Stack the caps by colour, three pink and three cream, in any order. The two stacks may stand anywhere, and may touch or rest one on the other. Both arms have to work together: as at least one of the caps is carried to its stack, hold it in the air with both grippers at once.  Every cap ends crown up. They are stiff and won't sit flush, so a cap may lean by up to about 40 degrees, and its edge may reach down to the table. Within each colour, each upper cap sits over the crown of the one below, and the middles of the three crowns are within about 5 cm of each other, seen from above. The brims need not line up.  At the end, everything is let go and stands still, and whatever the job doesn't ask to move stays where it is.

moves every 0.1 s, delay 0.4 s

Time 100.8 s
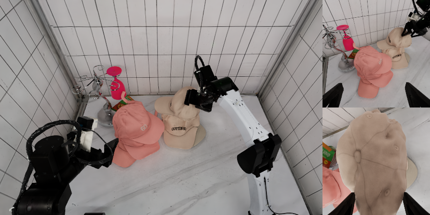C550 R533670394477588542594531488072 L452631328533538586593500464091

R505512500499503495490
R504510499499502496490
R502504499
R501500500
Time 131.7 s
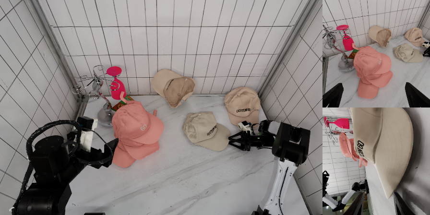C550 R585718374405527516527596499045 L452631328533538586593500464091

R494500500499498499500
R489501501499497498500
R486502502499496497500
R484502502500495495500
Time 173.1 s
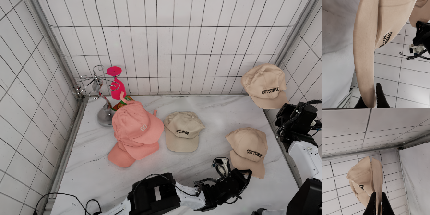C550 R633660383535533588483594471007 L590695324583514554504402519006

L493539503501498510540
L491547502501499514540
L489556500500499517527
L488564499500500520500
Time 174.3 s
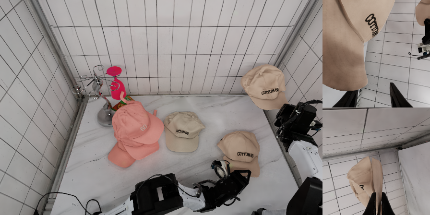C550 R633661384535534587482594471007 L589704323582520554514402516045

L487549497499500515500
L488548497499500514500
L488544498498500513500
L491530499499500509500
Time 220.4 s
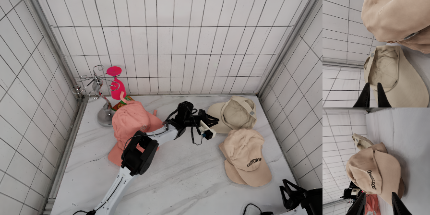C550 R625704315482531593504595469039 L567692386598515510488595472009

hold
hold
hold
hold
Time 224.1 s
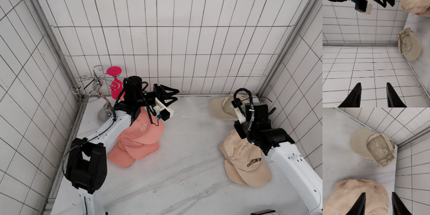C550 R583668375530560575574437521039 L514646387595511528491599492035

R477538536503508463500 L499497497
R480544530503508469500
R488543520505508478500 L499502501
R492540515507507485500 L499502501
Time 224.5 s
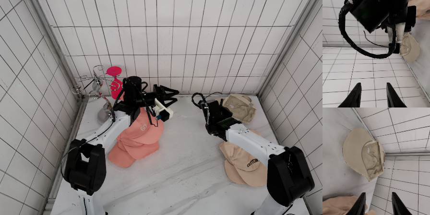C550 R570684393554543572531410530039 L514645385596511526491599492035

R497528509510506492500 L499501501
R499519507512506496500
R500505505512505499500
R501498503511505500500
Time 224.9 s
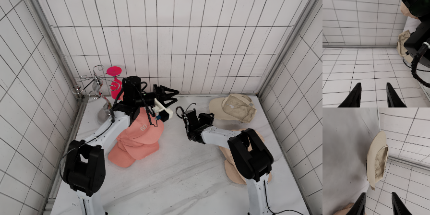C550 R564706398565531569503408538039 L514645384596511526491599492035

R501494502510504500500
R502495501509504500500
R502497500508504500500
R503498499507504500500
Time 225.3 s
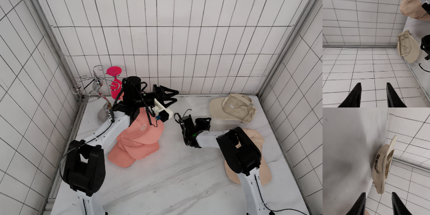C550 R563712400567527569500407536039 L514645384596511526491599492035

R502500499505504500500
R502501499503503500500
hold
hold
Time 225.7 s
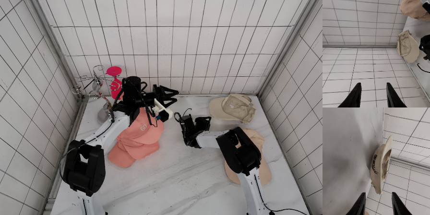C550 R563710400568524570501405531039 L514645384596511526491599492035

R499498502
R499498502
R499499502
R498499502
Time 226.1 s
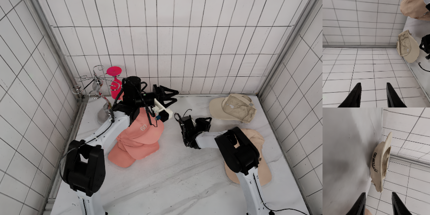C550 R564711400570522568501404530039 L514645384596511526491599492035

R506501512
R513504521501501500500
R520507527
R524508530499502500500
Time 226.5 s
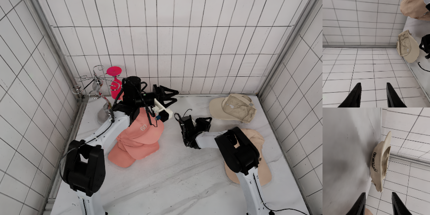C550 R564711400570522568502404529039 L514645384596511526491599492035

R520505526
R512502522
R506501514
R503503510499497501500
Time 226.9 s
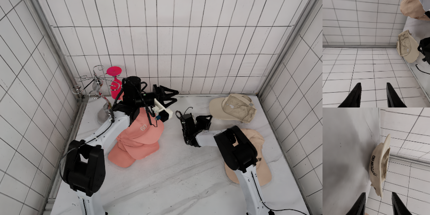C550 R568713406572520567502404527039 L514645384596511526491599492035

R502502507499497501490
R502500506498498501490
R501496506498498502483
R502493506497498502488
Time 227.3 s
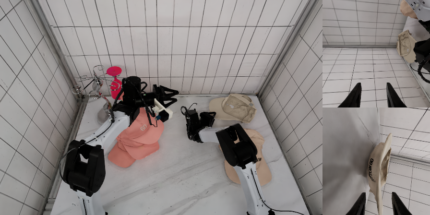C550 R572713410573520566503404526039 L514645384596511526491599492035

R504489506496498503484
R506485506496498503490
R507479506497499504487
R507473507499499504492
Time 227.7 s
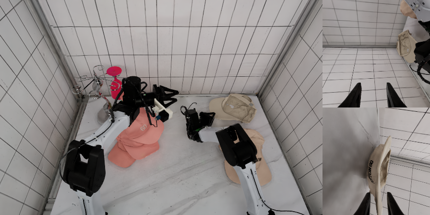C550 R571713411572521566503404527018 L514645384596511526491599492035

R505469506501499504494
R504467505502499504494
R503464504502499503494
R503459504503499503494
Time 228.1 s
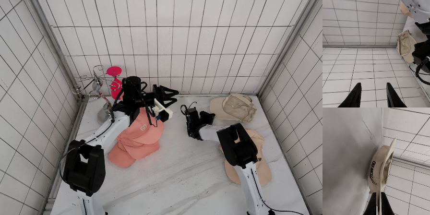C550 R572713412572525565503405532006 L514645384596511526491599492035

R503461504504499503494
R504466504504500503494
R504472504504500502494
R504476504503500502495
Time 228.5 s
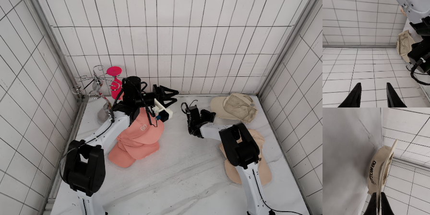C550 R572710412571527565504406534006 L514645384596511526491599492035

R504476503503500502495
R504476503503500502495
R504477503504500502495
R502482503503500502495
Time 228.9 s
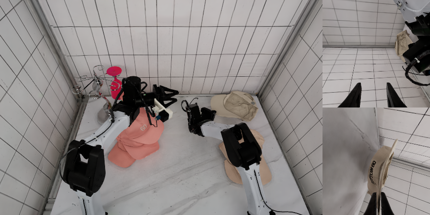C550 R572707413571527565505406534006 L514645384596511526491599492035

R500491502
hold
R499505499
R500505499
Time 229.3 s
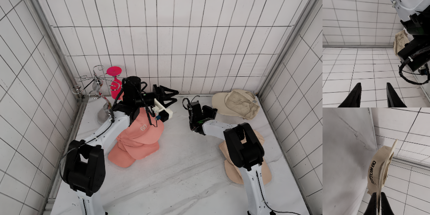C550 R573702413571526566507405531006 L514645384596511526491599492035

R500505499
R500505499
R500504499
R500504499
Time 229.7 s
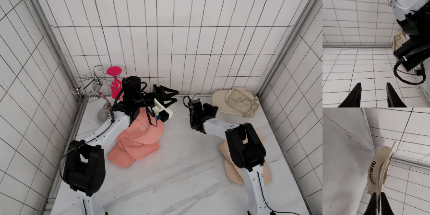C550 R573700414570526566507405530006 L514645384596511526491599492035

R500504499
R500504499
R501504499
R500496498500498499495
R499487497500497499495
R497471495500493500495
R494452495502490501495
R491433492505485502495
R489426491506481502495
R485429487505475501495
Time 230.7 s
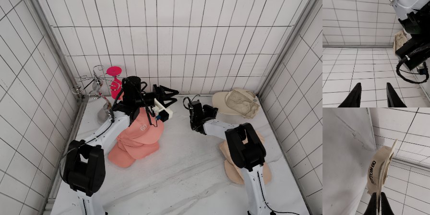C550 R573702412569528566504406535006 L514645384596511526491599492035

R481433486503471501495
R478439484502466500495
R475442484503463500495
R473448482503461500495
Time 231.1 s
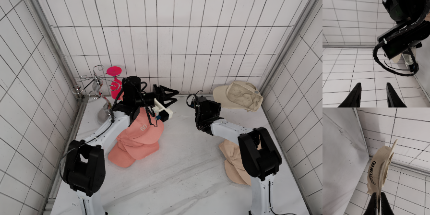C550 R572682408558527577501406533006 L514645384596511526491599492035

R473453482503460500495
R472461481502460499495
R470468478501459499495
R469477477501459499495
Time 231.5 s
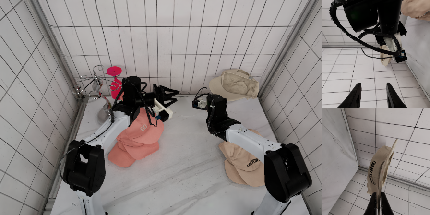C550 R567664401530527592491405531006 L514645384596511526491599492035

R469482476501460499495
R470487477501463499495
R470489477501464499495
R473492479502469500495
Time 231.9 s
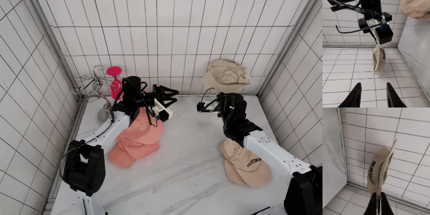C550 R563652394497525597482405524006 L514645384596511526491599492035

R476494481502473500495
R481494484503479501495
R484493487503483501495
R488492490504488501495
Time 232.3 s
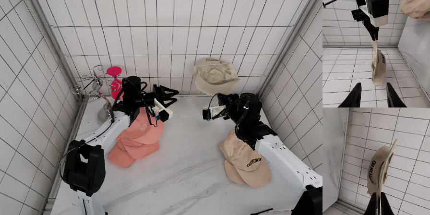C550 R558650389468527591475405519006 L514645384596511526491599492035

R491491493504492501495
R494491495504495501495
R495490496504496501495
R496490496504496501495
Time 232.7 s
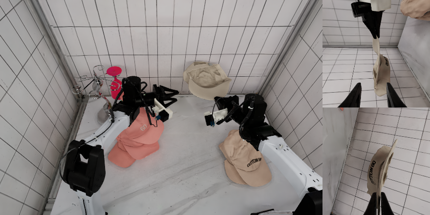C550 R555651386455528585473405516006 L514645384596511526491599492035

R496490497504496501495
R497491497504497501495
R498492499503498501495
R499494500
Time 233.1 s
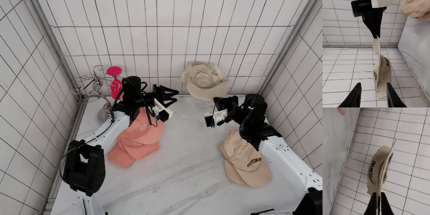C550 R554651385453527584472405516006 L514645384596511526491599492035

R500496501
R500497501
R500498501
hold
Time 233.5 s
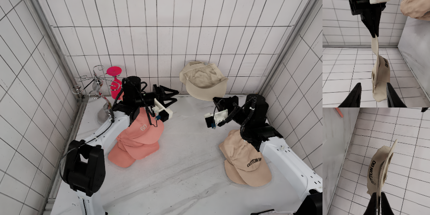C550 R553649384450525583473405513006 L514645384596511526491599492035

hold
hold
L509502503501500502500
L517503507502499504500
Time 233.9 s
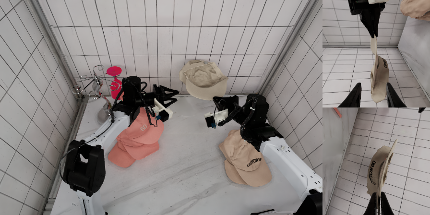C550 R553649384450524583473404512006 L514645384596511526491599492035

L524506509502499506500
L529516510499499508500
L532525510497499507500
L529527510496499505500
L526525509496499504500
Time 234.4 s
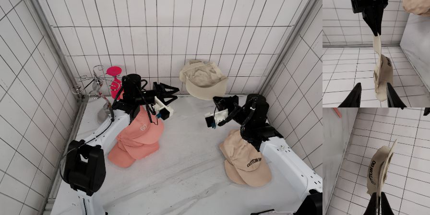C550 R553648384450524583473404512006 L516640386595510528490600497035

L518520507496499503500
L516515506497500502500
L515514504497500502500
L516514504497501502500
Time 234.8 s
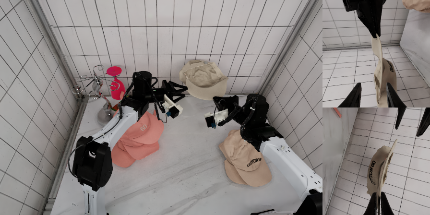C550 R553648384450524583473404512006 L524644389595514529486599497035

L516517503496501502500
L515517502496501502500
L514517502496500502500
L515516502496500502500
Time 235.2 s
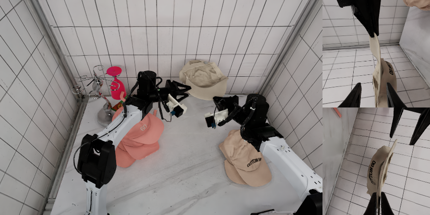C550 R553648384450524583473404512006 L527644391594514529486599497035

L514515502497501501500
L511515501497501501500
L508515501496501501500
L507513501497501501500
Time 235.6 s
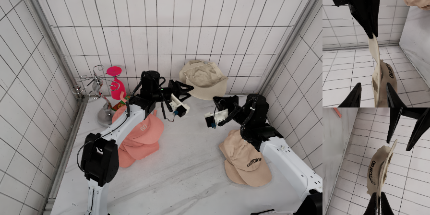C550 R553648384450524583473404512006 L530645392594515530485599497035

L507513500497501501500
L507513500497501501500
L507512500497501501500
L505508499
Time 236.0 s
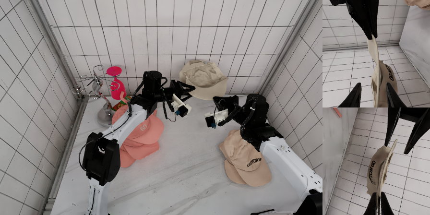C550 R553648384450524583473404512006 L531645392594515529485599497035

L502503499
hold
hold
hold
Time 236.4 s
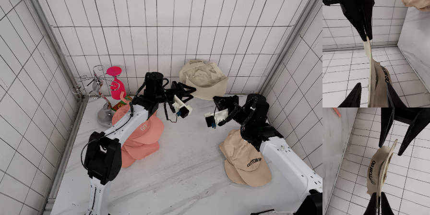C550 R553648384450524583473404512006 L533649392595517528484599495035

L501496500500499500489
L502493501500500500489
L502493501500500500481
L502495500500500500487
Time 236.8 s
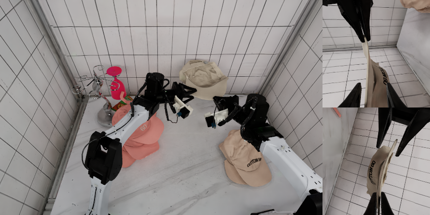C550 R553648384450524583473404512006 L533649392595517528484599494035

L501502500499500501493
L501504500
L501503500
L501502500
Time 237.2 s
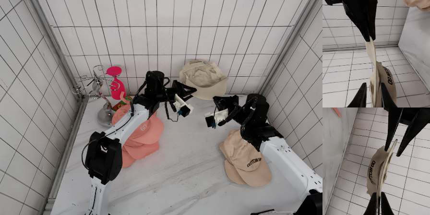C550 R553648384450524583473404511006 L533646392594516529485599495013

L501502500500500500488
L501502500500500500488
L501500500500500500493
L500496500500500499494
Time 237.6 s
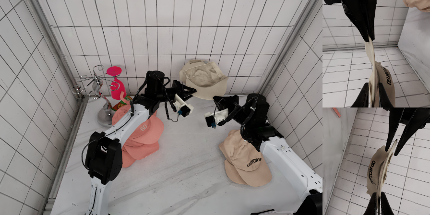C550 R553648384450524583473404511006 L533647392594517528484599494013

L499495500500500498494
L499494500500500498494
L500495500
L500495500
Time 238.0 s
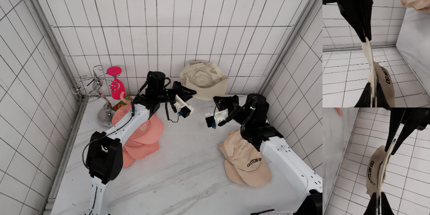C550 R554648384451525584471405511006 L534649392594519528483598494007

L500495500
L500495500
L500495500
L500495500
L500496500
L500496500
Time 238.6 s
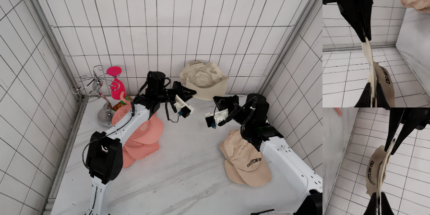C550 R554648384451525584472405511006 L534649392594518528483598493007

R500502500 L499497499
R500503499 L499498499
R500503499 L500498499
R499503499 L500498499
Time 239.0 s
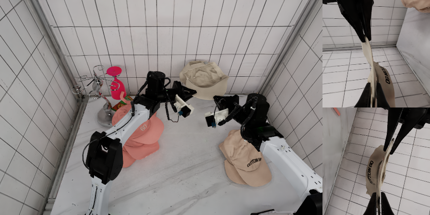C550 R554648385451524584473404511006 L534648392594518529483598493007

R499504499
R499503499
R500504499 L500498499
R500504499
R500503499
R499504499
R499503499
R499503499499500499514
R500503499499500499510
R500505499499500498507 L500498499
R502507499499500497500 L500499500504501501495
R502508499499500496500 L500499500505501502495
R502508499498500496500 L500499500505500502495
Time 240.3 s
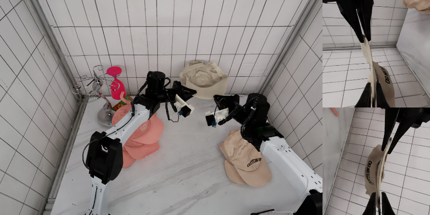C550 R553646385450522584476404511017 L534648392594517528485598490006

R501507499499500497500 L500500500504500502495
R501507500498501497518 L500500500503500501495
R502506500499501498518
R502503501500501499510
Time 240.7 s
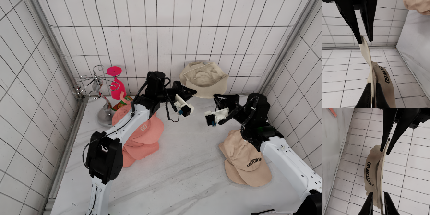C550 R553646385450522584475404510016 L534648392594517528485598491005

R502499502
R501498502
R501498502
R506495493
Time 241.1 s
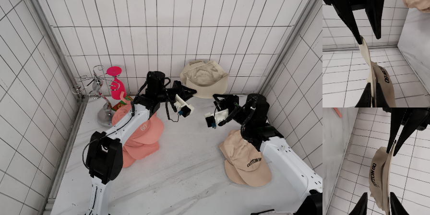C550 R553649384450525583473405512033 L534647392595517528484599495005

R511493485
R517489472
R523486465
R532487464495508510500 L497500503
